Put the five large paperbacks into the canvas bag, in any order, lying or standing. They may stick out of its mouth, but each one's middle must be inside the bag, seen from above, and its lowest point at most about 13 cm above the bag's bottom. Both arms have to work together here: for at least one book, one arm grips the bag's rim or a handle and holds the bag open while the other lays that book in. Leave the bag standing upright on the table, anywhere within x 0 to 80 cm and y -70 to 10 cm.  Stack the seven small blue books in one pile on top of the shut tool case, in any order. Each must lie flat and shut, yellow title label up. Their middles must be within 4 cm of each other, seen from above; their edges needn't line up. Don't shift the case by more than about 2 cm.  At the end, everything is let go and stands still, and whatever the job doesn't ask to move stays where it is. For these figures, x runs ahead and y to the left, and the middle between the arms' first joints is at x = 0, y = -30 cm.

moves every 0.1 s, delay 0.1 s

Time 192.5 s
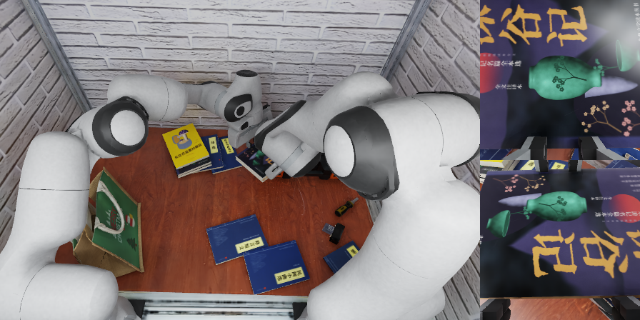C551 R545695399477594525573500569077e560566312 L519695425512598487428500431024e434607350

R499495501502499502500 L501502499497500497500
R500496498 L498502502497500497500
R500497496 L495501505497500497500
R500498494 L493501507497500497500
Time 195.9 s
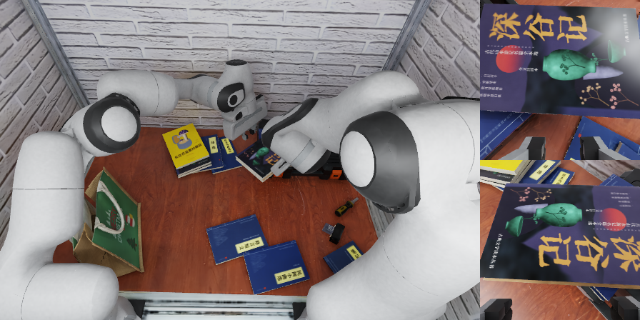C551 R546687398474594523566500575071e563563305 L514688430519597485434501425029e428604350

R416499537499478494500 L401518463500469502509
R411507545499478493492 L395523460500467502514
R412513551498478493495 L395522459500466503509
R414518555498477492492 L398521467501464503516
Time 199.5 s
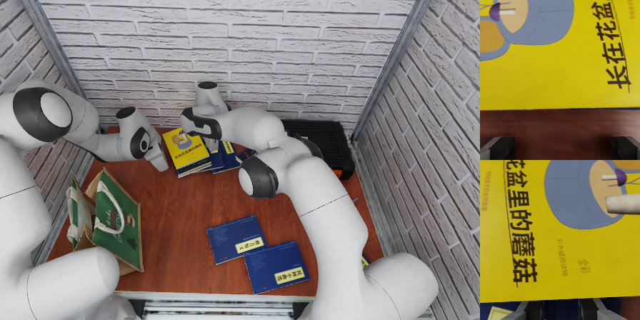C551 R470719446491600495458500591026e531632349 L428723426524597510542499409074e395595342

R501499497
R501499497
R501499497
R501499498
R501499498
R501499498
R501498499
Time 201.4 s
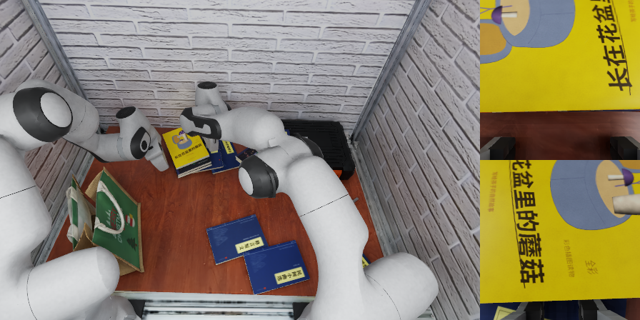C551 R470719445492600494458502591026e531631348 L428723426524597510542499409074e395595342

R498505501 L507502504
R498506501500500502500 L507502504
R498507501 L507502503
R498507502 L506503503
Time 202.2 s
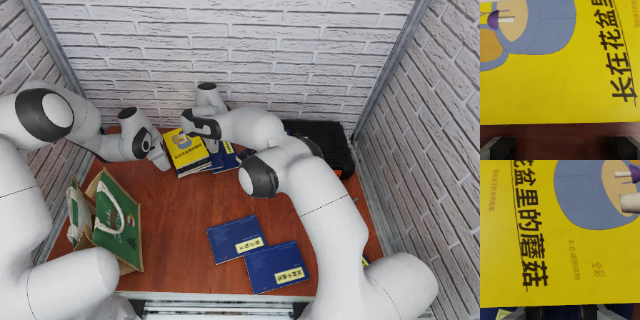C551 R471719445492600494458503591026e531631348 L430724427525596510543499409074e395596343

R497507503 L503502502
R497506504 L503502502
R497506504 L503502502
R497506504 L503502501
R497504504 L502502501
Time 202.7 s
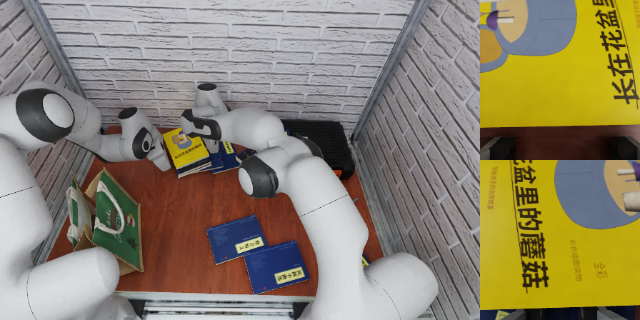C551 R471720445492600494458503591026e531632348 L430724427525596511543499409074e395596343

R497503504 L501502501
R497503503
R498502502
R499502501
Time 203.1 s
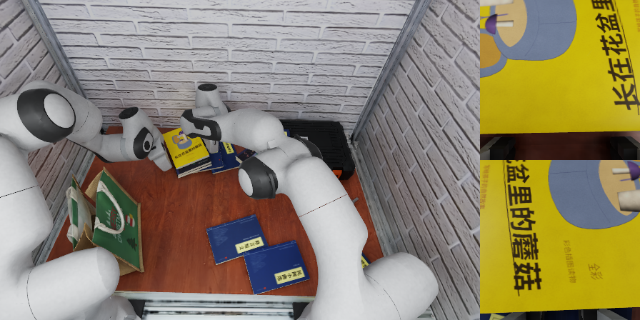C551 R470720446491599495458501591026e531633349 L431724428525596511542499409074e396596343

R500502500
R500502500
R500502499
R500501499 L499500500
R500500499 L500499500
L501499501
L503499501
L504499502
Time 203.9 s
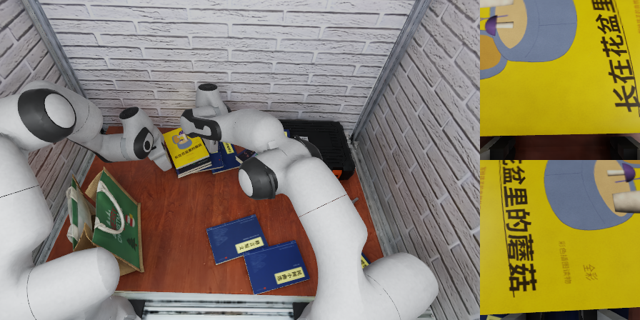C551 R470720446491599495459501591026e531634349 L431724428525596511542499409074e396596343

L505499502
L505499502
L505499502
L506499503
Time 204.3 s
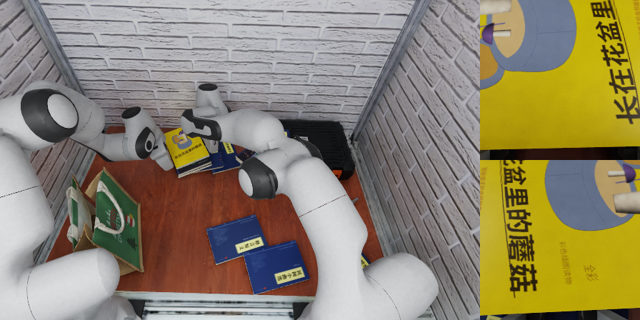C551 R470720446490599495458501591026e531634349 L432724428525596511542499409074e397597344

L507499504
L509499504
L511499505
L512499505
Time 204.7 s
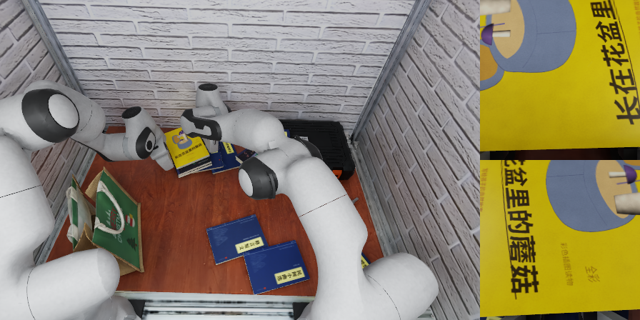C551 R470720446490599495458501591026e531634349 L433724428524596511542500409074e397597344

L512499506
R500500500 L500500500
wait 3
Le499500500
L499499499e497499499
L499498499e496499498
L499498499e496499498
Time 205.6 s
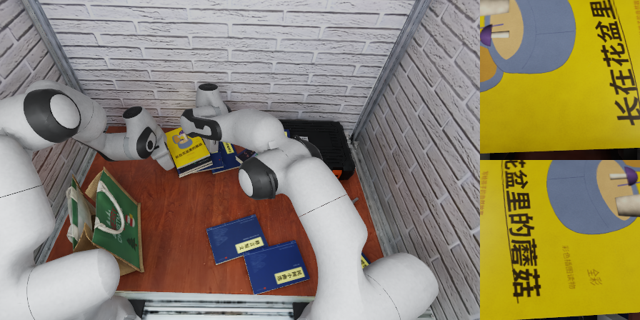C551 R470720446490599494458501591026e531634349 L433724429524596511542500409074e398597344

L499498499
L499498499
L499498499
L499498499
L499498499
L499498499
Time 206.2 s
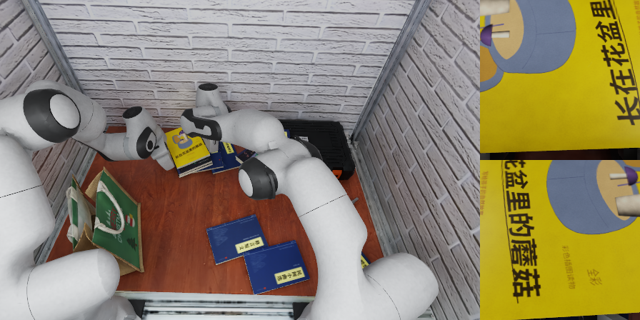C551 R470720446490599494458501591026e531634349 L433724429524596511543500410074e397597344

L499498499
hold
hold
hold
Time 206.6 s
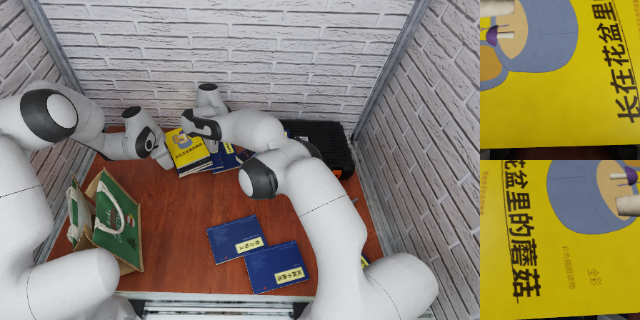C551 R470720446490599494458501591026e531634349 L433724429525596511543499410074e397597344

hold
R501500500e500498500
R502499500e500497500
R502498500e500496500
R502498500e500496500
R502498500
R502498500
R502498500
R502499500
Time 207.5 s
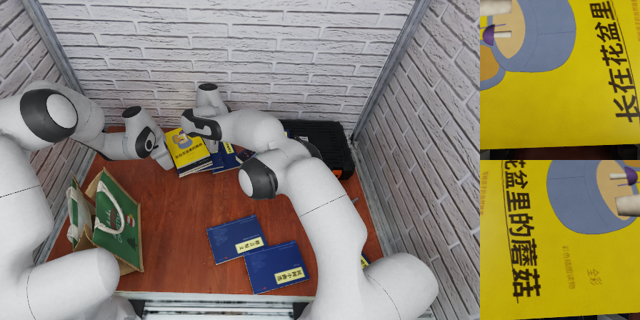C551 R470720446490599494458501591026e531634349 L433724429525596511542499409074e396597344

R502499500
R502499500
R502499500
R502499500
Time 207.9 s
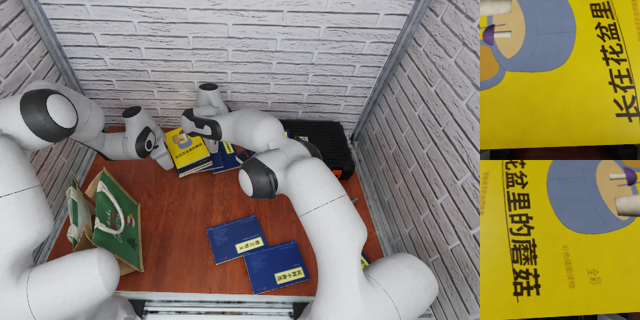C551 R470720446490599494458501591026e531634349 L433724429525596511542499409074e396597344

R502499500
R502499500
R502499500
R502499500
R502499500
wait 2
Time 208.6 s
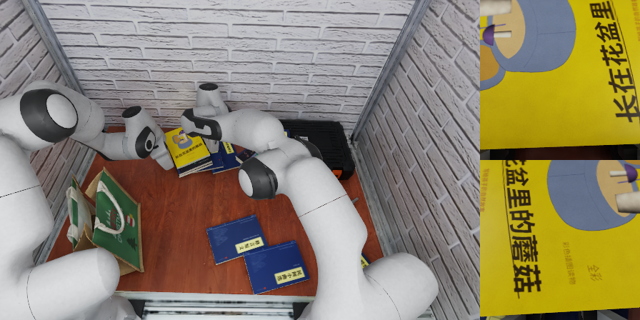C551 R470720446490599494458501591026e531634349 L433724429525596511542499409074e396597344

hold
hold
hold
hold
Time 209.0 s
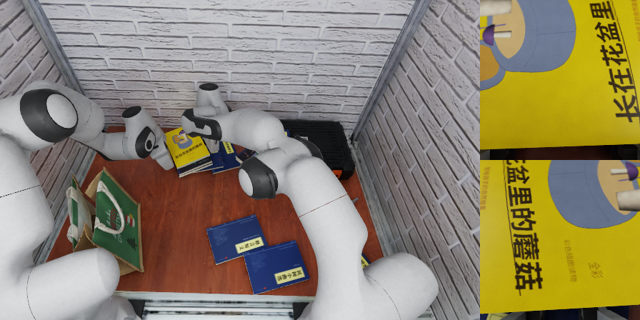C551 R471720446490599494458501591026e531633349 L433724429525596511542499409074e396597344

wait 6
R498500499 L506500502
R497500498 L513500505
R497500498 L512500505
R497500499 L512500505
R491500495 L512499505500500498500
R484500492 L512497504501500497500
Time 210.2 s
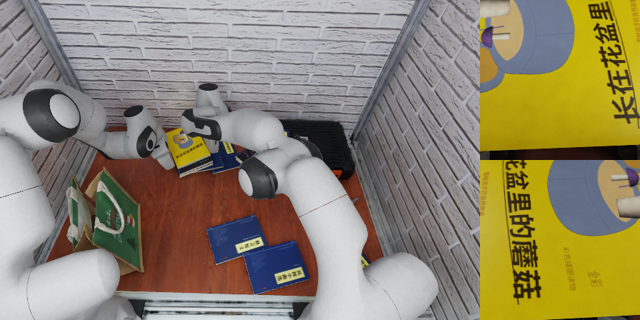C551 R470720446491599494458501591026e531633349 L434724429524597510542500409074e398596344

R479499489500499501500 L517495506501500497500
R474498486 L522492508502500496500
R469496483 L527488510502501496500
R463494481499499502500 L533485512503501495500
R464494481 L533485512503501495500
R465494482 L533485513503501495500
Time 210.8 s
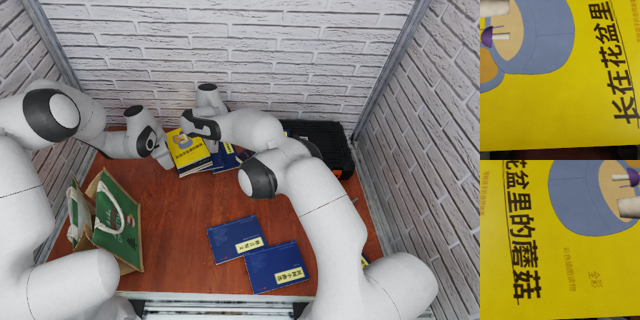C551 R470720446491599495457501591026e531633348 L433724428523597509541499409074e398596344

R465491480498499504500 L534483511504501493500
R465488478497499505500 L534480509505501491500
R465481474497499507500 L534473505506501489500
R465476470496499508500 L534467501507501488500
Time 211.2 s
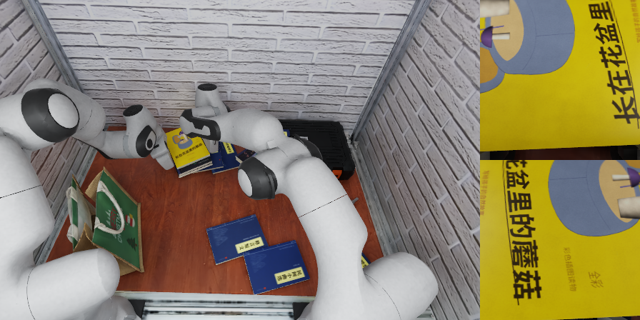C551 R470720445491599494457501590026e531632348 L433723428524597509542498409074e397596343

R465471467496499510500 L533462498508501487500
R465468465495499511500 L534459496509501487500
R466468464494499512500 L534460495509501487500
R467469465494499512500 L535461495509501487500
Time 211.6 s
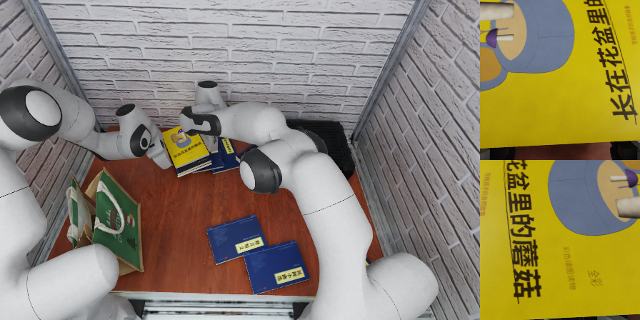C551 R469715443489599494458501591026e532625348 L433719425529595510542497409074e392593340

R467474468494499512500 L535466498509501487500
R467479471495498512500 L535469501509501487500
R467485475496498511500 L534475505508500489500
R466490479497498509500 L534479509507500490500
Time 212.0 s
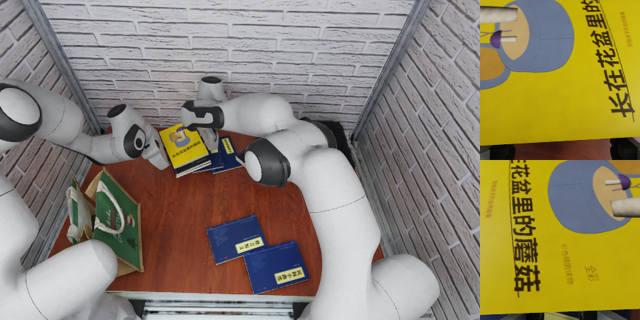C551 R469709438484598490458502591026e534615346 L433713421535593513541497409074e387590335

R466492482497499508500 L534481511506500492500
R466493483497499507500 L534482513506500492500
R466493484497499508500 L534482514506500493500
R466493484497499508500 L534482514506500493500
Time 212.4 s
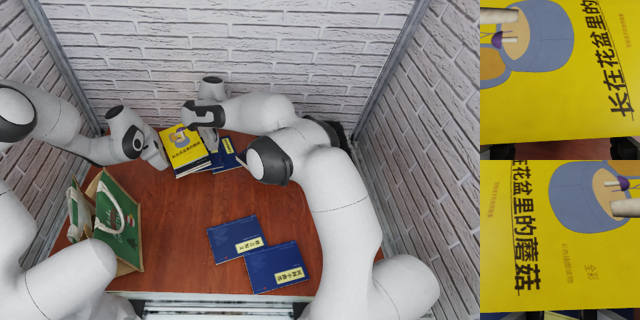C551 R469708437483598490458502591026e535613346 L433712420536592513541497409074e386589334

R466493484497499507500 L534482514506500493500
R466493484498498507500 L534481514506500493500
R470489484498500507500 L537479514506502493500
R473484483498501508500 L540477514506503493500
R482474480498505508500 L548468514506507493500
R490464478498508508500 L555460514506510493500
R498454475499511508500 L562452513505514494500
R500500500500500500500 L500500500500500500500
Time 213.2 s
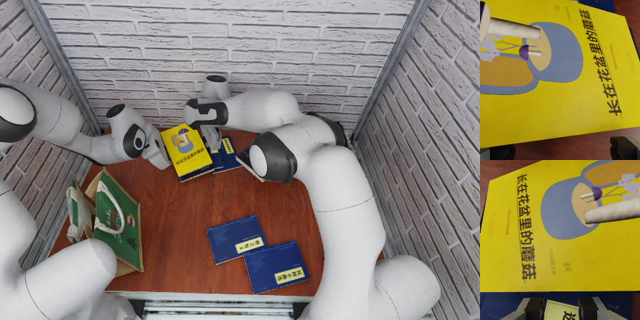C551 R472706437482598490459502591026e536610346 L435711420537592514539498408074e386589334

R500500500500500500500 L500500500500500500500
R502505504 L479512497499496502500
R502507504 L484510498
R502506505 L494504500
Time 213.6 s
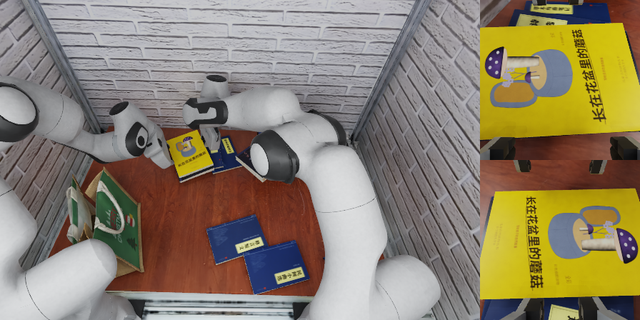C551 R471705435480598490460501592026e537608345 L437710420536592512537498407074e388588334

R502505506
R502504506 L501499502
R502504506 L501499502
R506505510502499497500 L500500501501499501500
R511505514503499495500 L498500500500498504500
R512516515503499495500 L494504498497496511500
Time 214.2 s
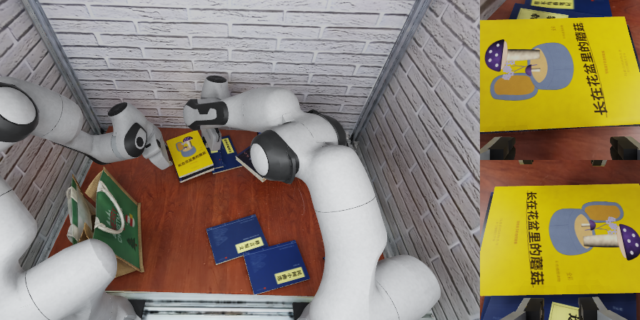C551 R472706435482598490459502591026e537609345 L436710420536593512537498407074e388588334

R511526514503499495500 L489507495494494518500
R505530510502499497500 L491516497495495516500
R500530508 L496521500497496512500
R496523507 L498519502498498506500
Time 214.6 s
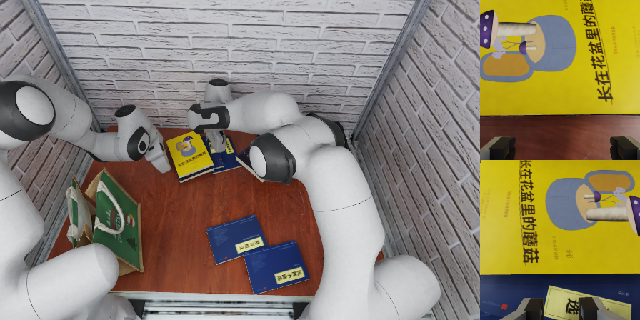C551 R477711438486599491459502591026e537611346 L434715418525596510540499409074e394587336

R495515507 L497519504499498503500
R495508507 L497516506
R495505506 L498515508
R495502505 L501515508
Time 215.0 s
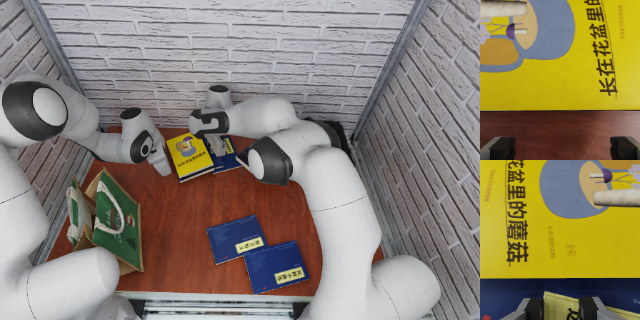C551 R477718438486599491459503591026e536616348 L433718416519598508541499409074e398587337

R495502505 L502515509
R495501505 L503513509
R495501505 L503511509
R495501505 L503510509
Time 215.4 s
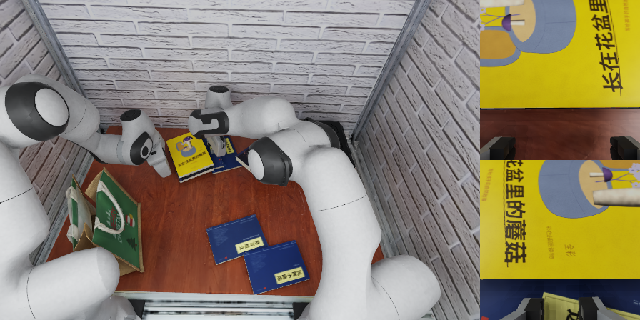C551 R477718438486599491458502591026e536616348 L433720416519598508541499409074e398588338

R495501505 L502509509
R496501504 L502509509
R498501503 L502508508
R499501502 L502506506
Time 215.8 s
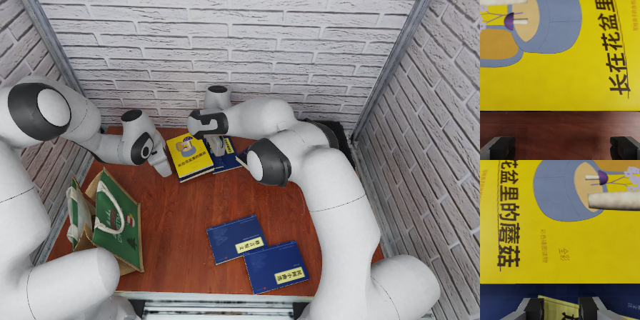C551 R476718439486599492458501591026e536617348 L433721417519598508542499409074e398589339

L501504503
hold
hold
L499497499
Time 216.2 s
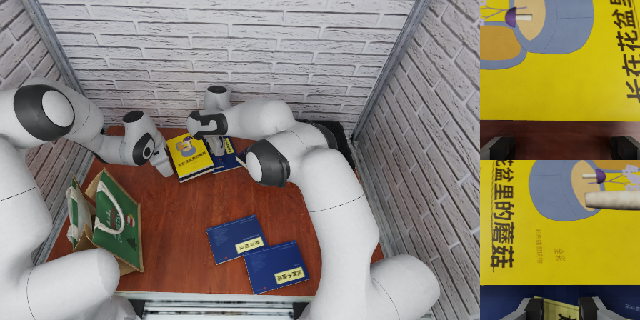C551 R475718439486599493458501591026e535618348 L433723419520598508542499409074e398591341

L500497499
L500497499
L500497498
L500497498
L500497498
L500497498
L500497498
L501497498e501497498
L503498498500501501500e503498499
L505498498e504498500
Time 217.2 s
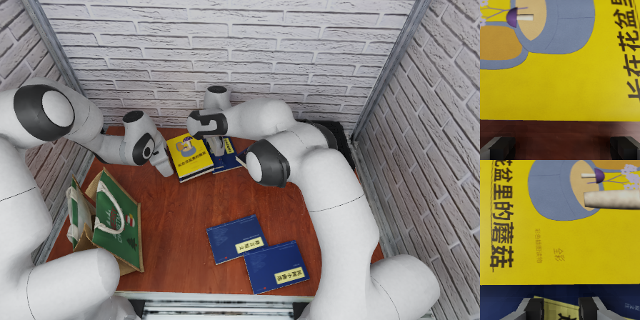C551 R476718439487599493458501591026e535618348 L433723419520598509542499409074e398591341

L504499498e504498500
L502499498
L500500498
L498500498
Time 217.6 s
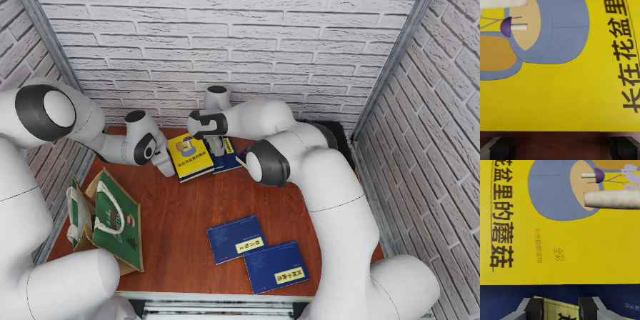C551 R476718439487599493458501591026e535618348 L435723419520598509542500409074e399591341

L498500498
L498500498
L498500498
L499499498
L500499498
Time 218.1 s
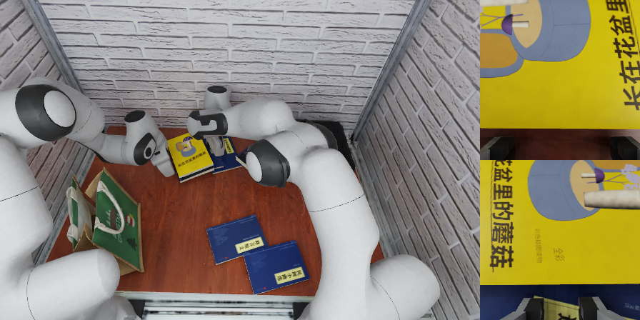C551 R476718439487599493458501591026e535618348 L435723419519598509542500409074e399591341

L500499498
hold
hold
R500499498e499498499
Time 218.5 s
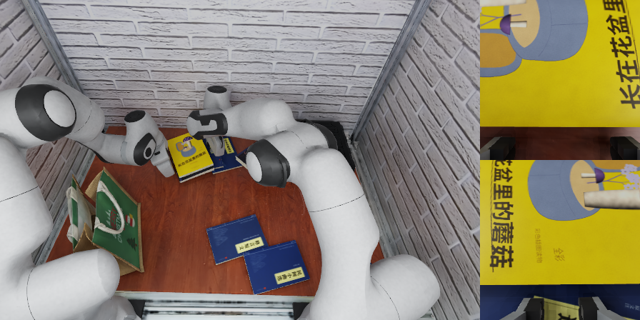C551 R476718439487599493458501591026e535618348 L434722419519598508541500409074e399590340

R499499495e499495498
R498499494499501500500e498494497
R499498494e499494497
R500497496
R501497498
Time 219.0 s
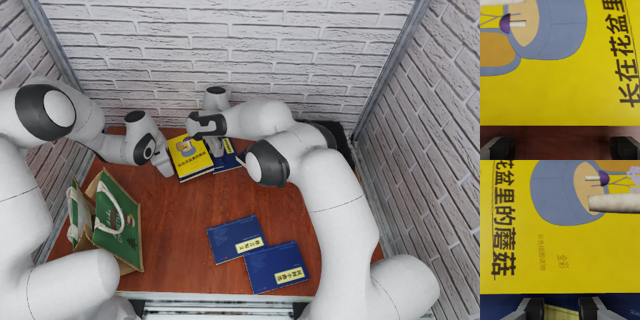C551 R475719438487599493459501591026e535618348 L434722418519598508541500409074e399590340

R501497499
R501497499
R501497499
R501497499
R501498499
hold
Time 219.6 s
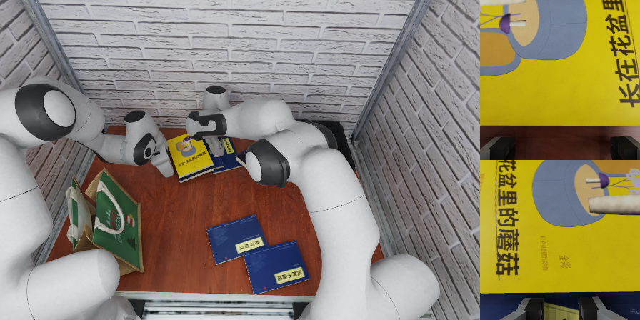C551 R475718438487599493459501591026e535617347 L434722418519598508541500409074e399590340

hold
hold
hold
hold
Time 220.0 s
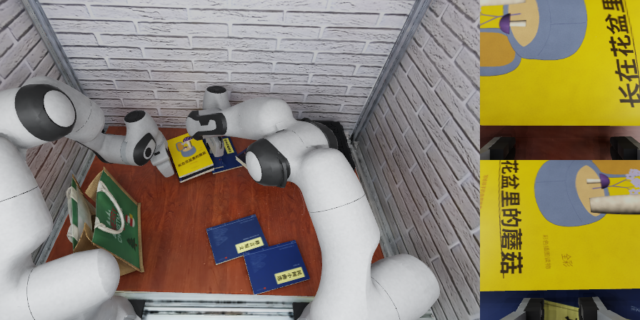C551 R475718438487599492459502591026e535616347 L434722418519598508542500409074e399590340

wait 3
R499502501 L501502501
R498503501 L501503501
R497504501 L502504502
R497505501 L502505503
R496507501 L502506503
R496508502 L503507504
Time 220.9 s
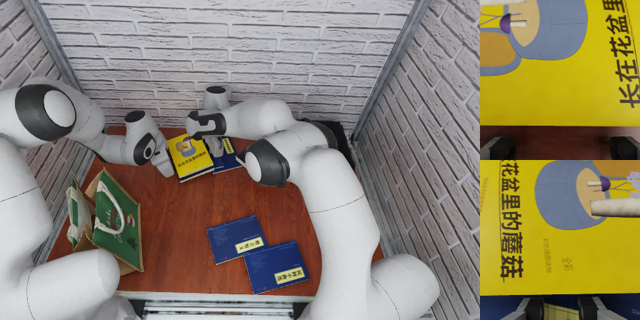C551 R475718437487599492459502591026e534616347 L434722418519598508542500409074e400590340

R497509502 L502508504
R497510503 L502508504
R498510503 L502509504
R498510503 L502510505
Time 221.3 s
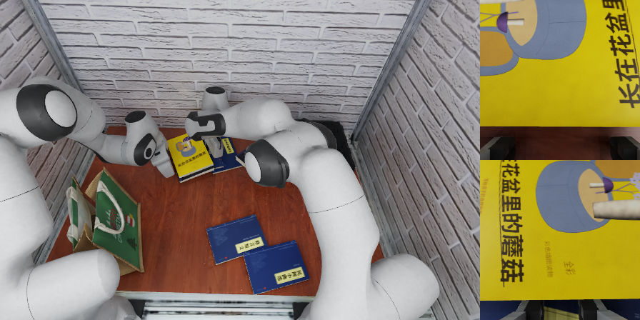C551 R474718437487599492459502591026e534617347 L435723418519598508542500409074e400590341

R498509504 L502509505
R498508504 L503509505
R498507504 L503509505
R497507504 L503509505
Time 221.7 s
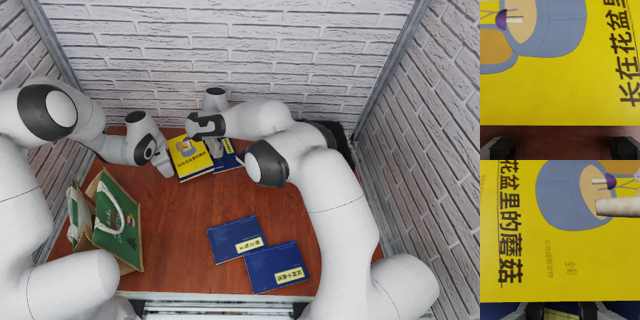C551 R474719437487599492459502591026e534617347 L434723418518598508541500409074e400590341

R497506504 L503509505
R497505504 L503508505
R497502504 L502507506
R498502503 L501504505
